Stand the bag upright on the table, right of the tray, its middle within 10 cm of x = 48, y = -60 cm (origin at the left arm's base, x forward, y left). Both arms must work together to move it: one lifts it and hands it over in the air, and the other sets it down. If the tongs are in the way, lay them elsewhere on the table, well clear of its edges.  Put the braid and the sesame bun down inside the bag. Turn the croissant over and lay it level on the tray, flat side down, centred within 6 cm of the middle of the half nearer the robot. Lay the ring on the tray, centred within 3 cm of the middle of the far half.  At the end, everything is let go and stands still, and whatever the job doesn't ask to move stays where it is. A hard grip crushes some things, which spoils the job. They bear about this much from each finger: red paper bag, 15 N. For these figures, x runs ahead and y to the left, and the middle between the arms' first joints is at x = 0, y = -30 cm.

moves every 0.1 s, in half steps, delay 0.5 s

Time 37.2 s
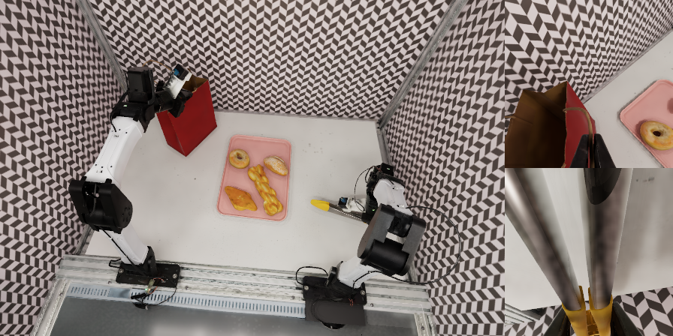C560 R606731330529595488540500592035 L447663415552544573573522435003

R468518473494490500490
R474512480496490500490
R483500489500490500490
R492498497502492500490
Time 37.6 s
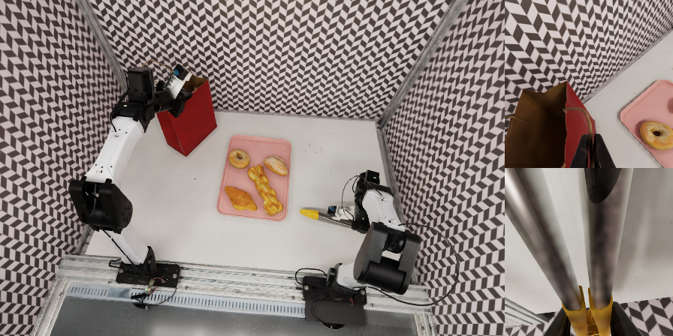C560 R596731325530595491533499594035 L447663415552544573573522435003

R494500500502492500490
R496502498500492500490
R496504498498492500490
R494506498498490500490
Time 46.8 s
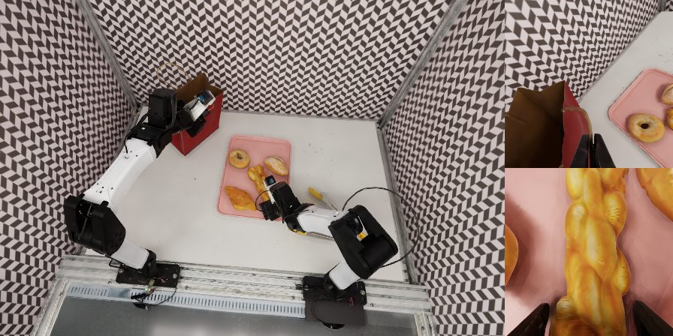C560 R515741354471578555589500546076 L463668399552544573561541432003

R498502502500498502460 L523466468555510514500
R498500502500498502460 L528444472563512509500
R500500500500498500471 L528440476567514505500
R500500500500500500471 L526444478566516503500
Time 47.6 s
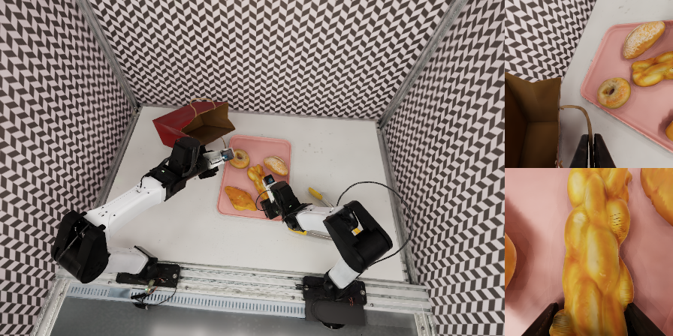C560 R514742356469576557588500548060 L471696376547553570532564430004

R500422496498500500490 L534448493568510494500
R498398496496500502490 L536446501568508492500
R496408496 L535436515561504487500
R499416482490500501490 L534438517559502485500
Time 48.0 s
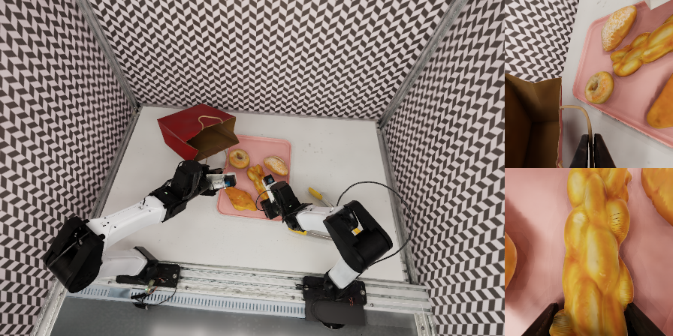C560 R514742356468576556587500549060 L471707366549549572516576437004

R503428466482500497490 L536436519559500483500
R503426460480500498490 L537440515557500483500
R497412462478502502490 L535440515553500484500
R491410461476502502490 L534432517553500480500
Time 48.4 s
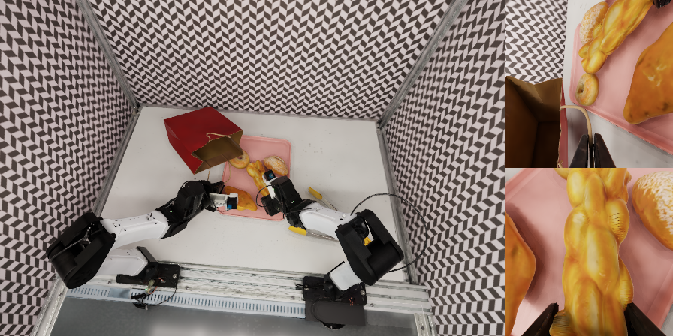C560 R514731356467575557587501549059 L473718359550543575502586449004

R487416459474500502490 L534426519550500476500
R479418460472500502490 L530418520544500474500
R475420462470500502490 L528406522538500471500
R471424466470500502490 L526400524534500469500
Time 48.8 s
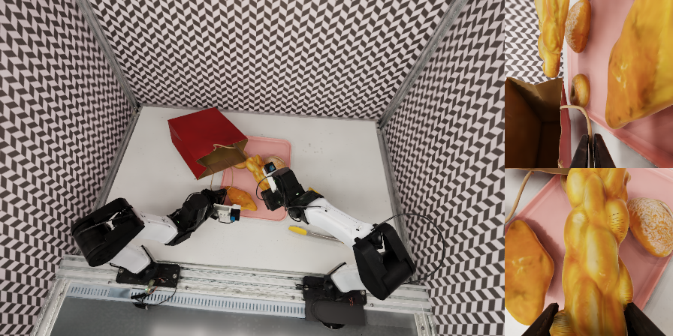C560 R514719354467578553587503549059 L474726357549539578493591459004

R466438473468500501490 L524410520530500471500
R468456475468500499490 L524418518526500474500
R470466476470500498490 L521424516522500476500
R476472476474500498490 L521434514520500476500
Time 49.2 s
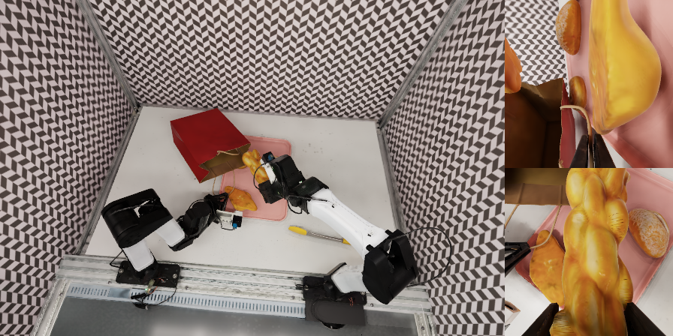C560 R510705353465581547587509549059 L475730356549533581489594468004

R484476475478502498490 L519440514516502479500
R484478479482502499490 L517448511514502481500
R486482481484500499490 L511464507511500487500
R487484483486500499490 L504478504507500491500
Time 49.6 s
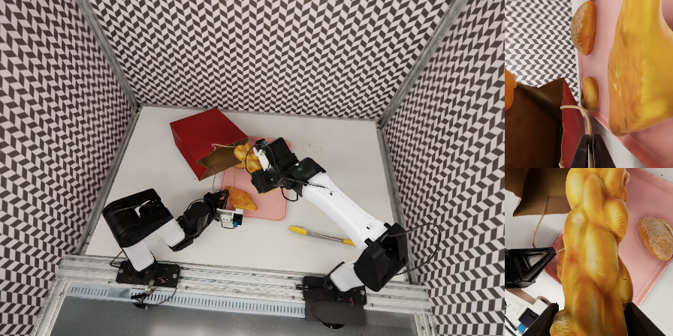C560 R504694353463585538586516549059 L476726357550527583492596474004

R485484485488500499490 L502488502
R485482485490500501490
R485482487490500501490
R487482487492500501490 L500506500
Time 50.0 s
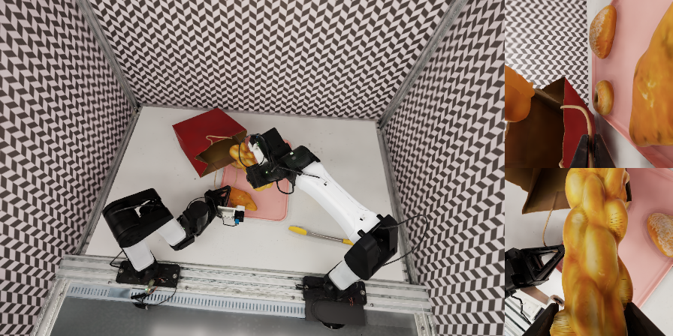C560 R501690353463587531586520547059 L478720359551518584499598480004

R491486487492500501490 L500506500
R495490484494500498490 L500504500
R497492482
R497492484
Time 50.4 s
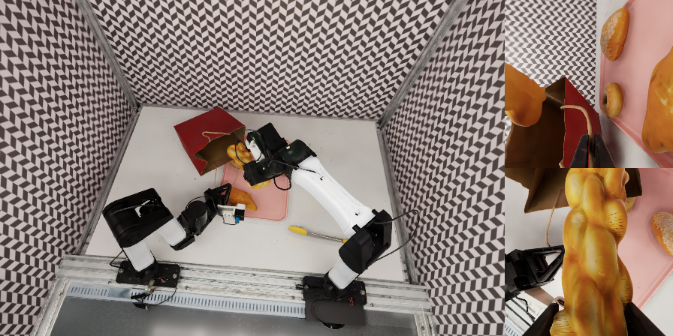C560 R499689354463588528586522546059 L479718359552514585502598483003

R497492486
R497492488
R497492490
R499496492
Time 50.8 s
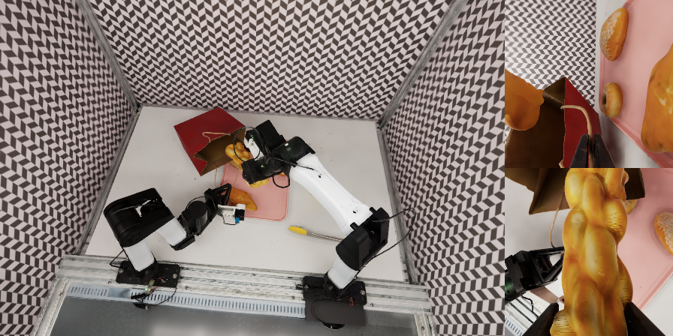C560 R498688354463589526586522546059 L479718359552514584502598482003

R500498496
hold
hold
hold
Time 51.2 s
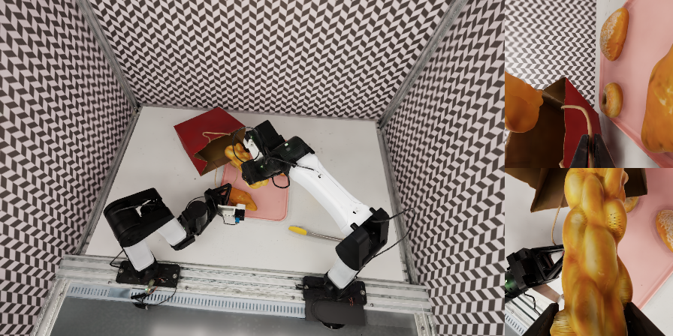C560 R497687353463589525586523546059 L479718359552514584502598482003

hold
hold
hold
R491510509502508498490
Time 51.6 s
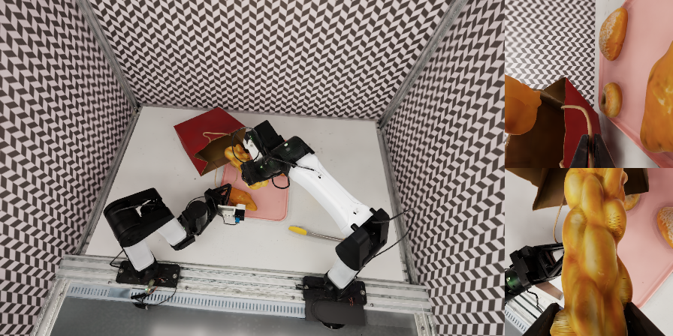C560 R497687352463590525586523546059 L479718359552515584502598482003

R481520514503516494490
R471532538505518494490
R467536567506516496490
R479524566508512499490
R482520572508510501490
R484518576508506501490
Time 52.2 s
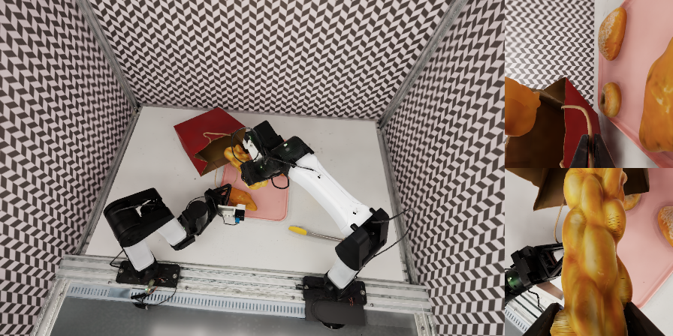C560 R496687351464590524586523545058 L479718359552515584501598482003

R477520592508506501490
R478530596508504501490
R487524567506502500490
R491520557
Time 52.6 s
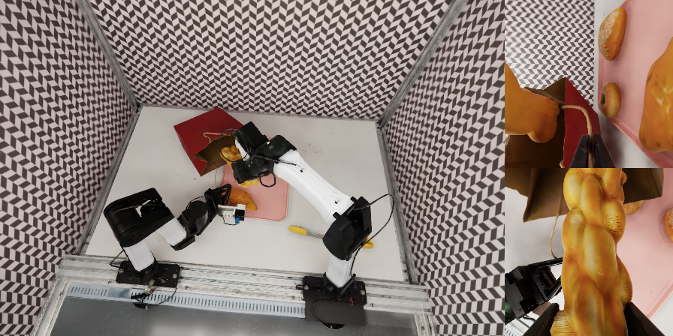C560 R490694356468591524589520541058 L479718359552515584501598482003

R490510553506500502490
R491510557506500502490
R498516546
R501518538
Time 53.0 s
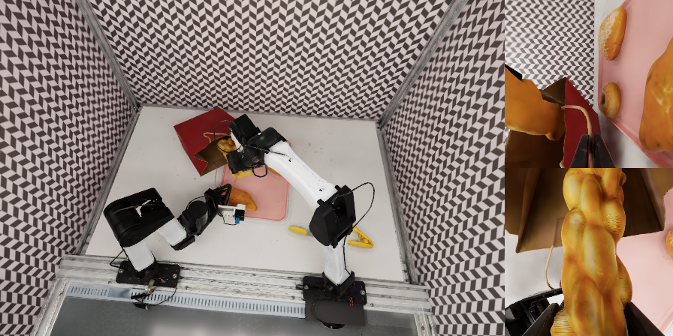C560 R486699368468591526590521538058 L479718359552515584501598482003

R503516532
R504512528
R506512526
R510514523
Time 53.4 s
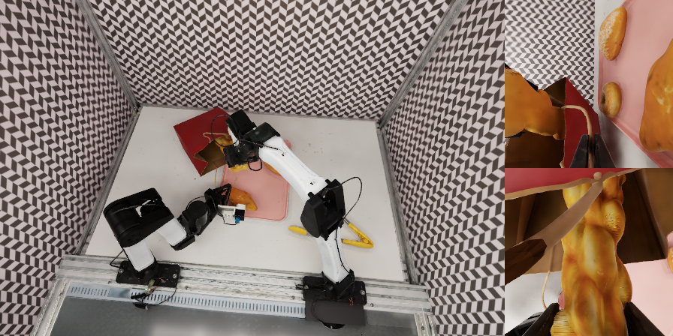C560 R483701375467590528590521538058 L479718359551515584501598482003

R508514523
R510514521
R509512517
R513510511
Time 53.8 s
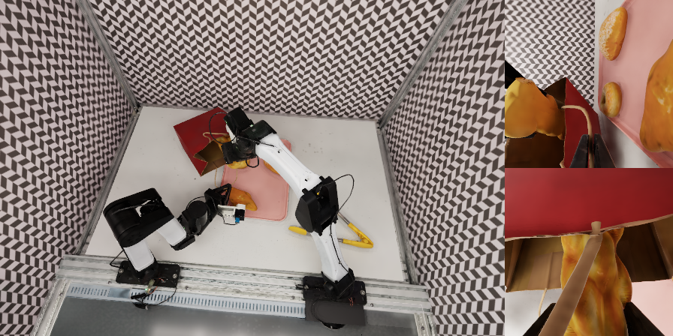C560 R481702379467590529590520538058 L479718359551515584501598482003

R513508509
R513508509
R513506509500498498515
R513508509500498498515
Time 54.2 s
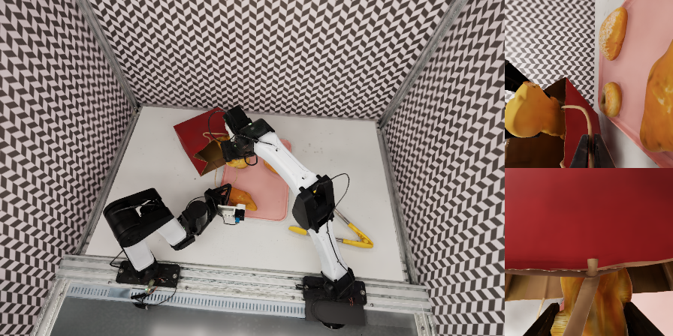C560 R480703382467590529590520538058 L479718359551515584501598482003

R511506507500500498513
R506506503
R502506500
R500506498
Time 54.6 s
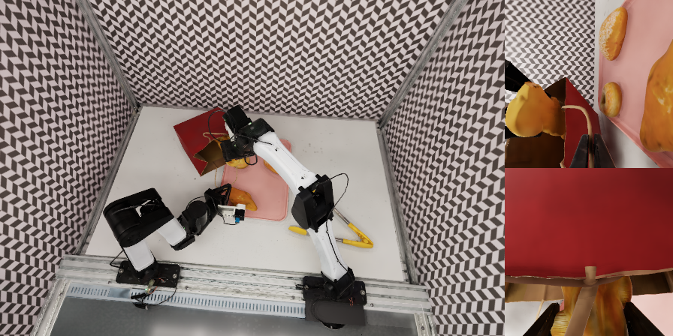C560 R480704382468590529590520538058 L479718359551515584501598482003

R500506498
R500504498
R500504498
R500504498
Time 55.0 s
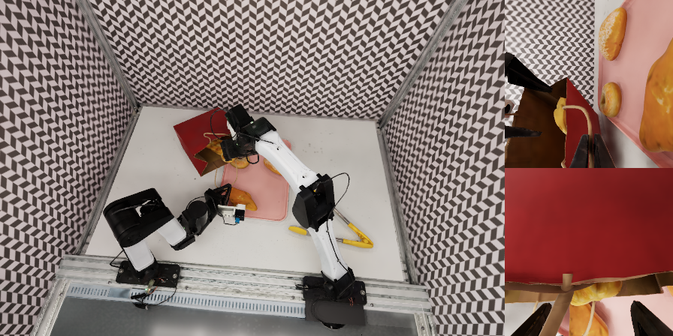C560 R482704383468590530590519538072 L479718359552515584501598482003

R500504498
R500504498
R500504498
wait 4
R509486487
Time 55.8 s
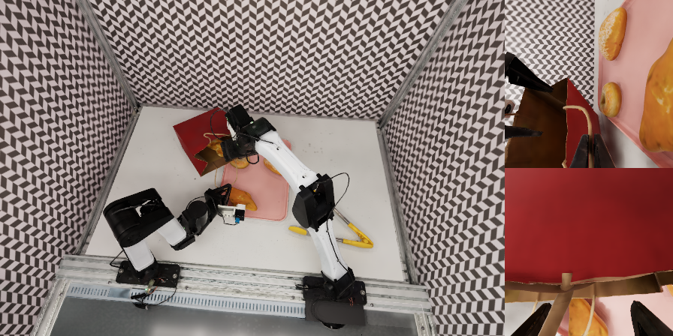C560 R482704383468590529590519539072 L479718359551515584501598482003

R516472475
R527454460
R532420455508500505500
R553424464519492510505
R570446476527486514505
R557466491525486512500
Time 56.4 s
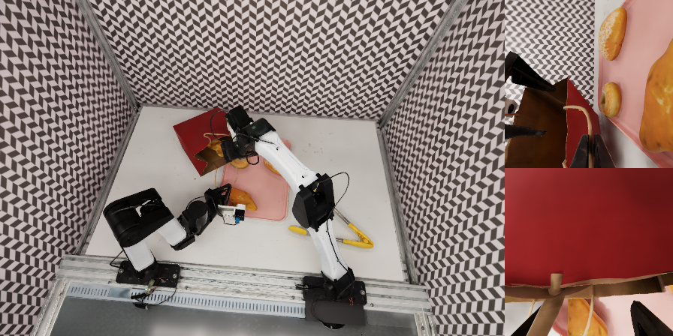C560 R482707382470591527591519538072 L479718359551515584501598482003

R552482520533484515500
R541492535539480517500
R544506528539476517500
R547498536544474519500
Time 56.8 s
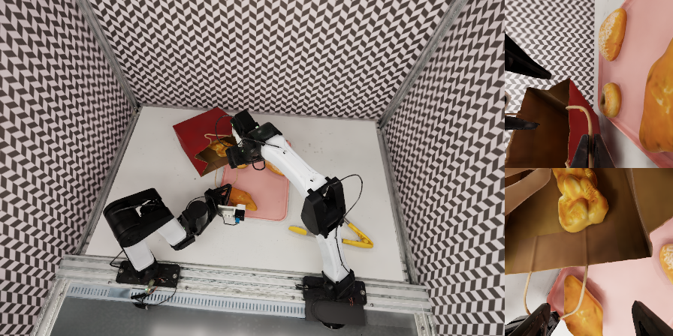C560 R489704374470592526590518539075 L479718359552515584501598482003

R544490543548472520500
R539486541548470520500
R541486541550470520500
R541488541550468520500
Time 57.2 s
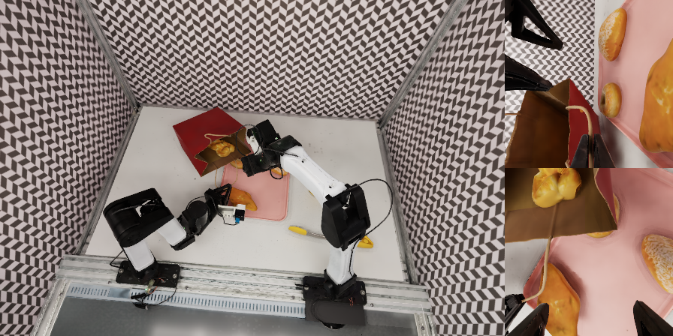C560 R501710373466589530587517545076 L479718359552515584501598482003

R541488537550470518500
R537486537550470518500
R529480534547472516500
R521478532543472515500
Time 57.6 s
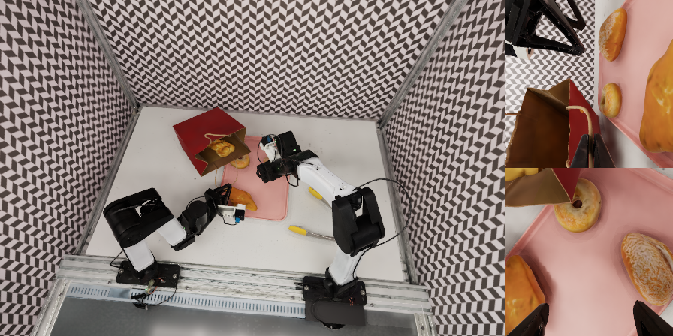C560 R512719375459583537582516555076 L479718359552515584501598482003

R514478529537476511500
R510484521531478510500
R507492513523482508500
R507496509519484507500
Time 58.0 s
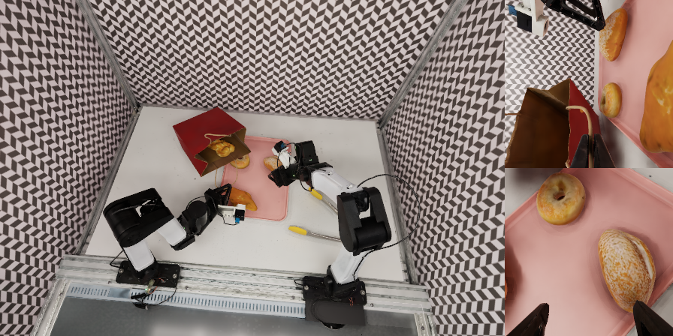C560 R522726378450575544576513564076 L479718359552515584501598482003

R507494509517488507500
R507494509517488507500
R507494507514490505500
R507496509514490505500
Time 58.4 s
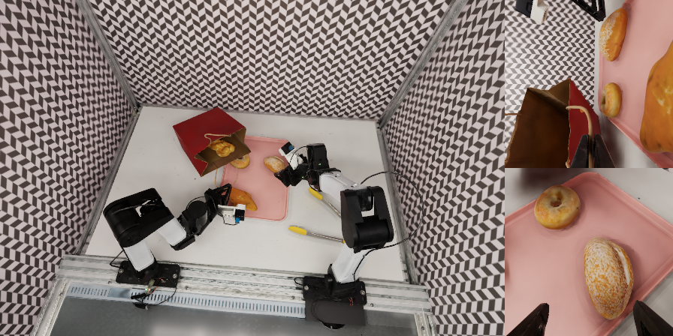C560 R527726381443566549570507572076 L479718359552515584502598482003

R505494508512490505500
R502492506510492505500
R498490504508494503500
R496488502506494503500
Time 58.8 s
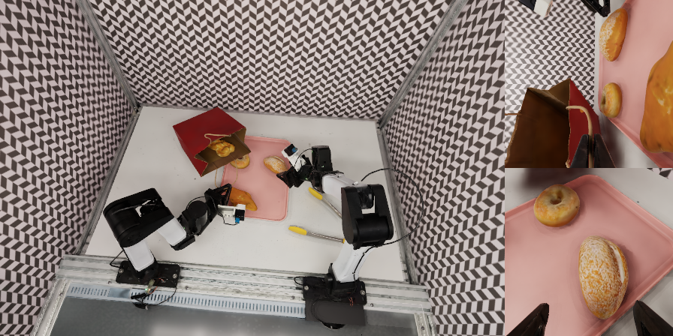C560 R529728382440562550567505575076 L479718359552515584502598482003

R496488502506496503500
R496488502504496504500
R498490502
R500492502
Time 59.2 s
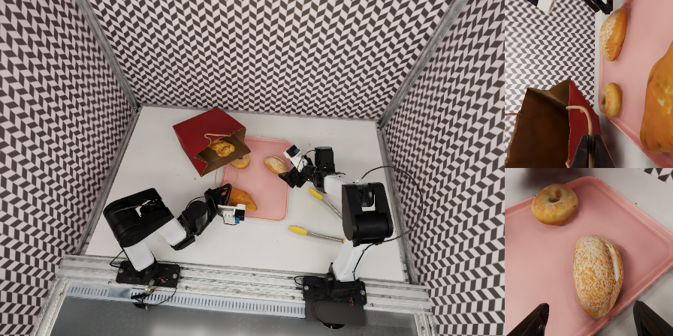C560 R530729383438560550565503576076 L479718359552515584502598482003

R500494502
R500496502
R500496502
hold
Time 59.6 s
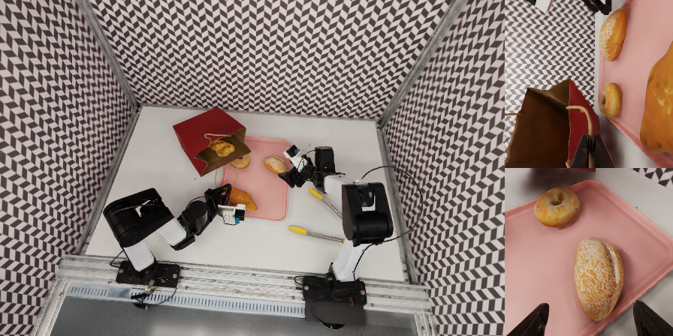C560 R530728383437559550564502577076 L479718359552515584502598482003

hold
hold
hold
hold
